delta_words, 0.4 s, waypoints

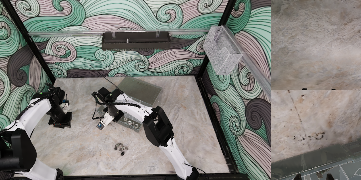R -141 804 466, -15 98 13, -77 -20 60, 31. L -385 764 395, 0 100 -2, 100 0 6, 31. Camera 881, -1 76 65, 100 2 0

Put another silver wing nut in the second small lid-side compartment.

R right 16 down 16 near 106 tipnear 5 cw 6 tipright 2 close 1 L right 0 close 1
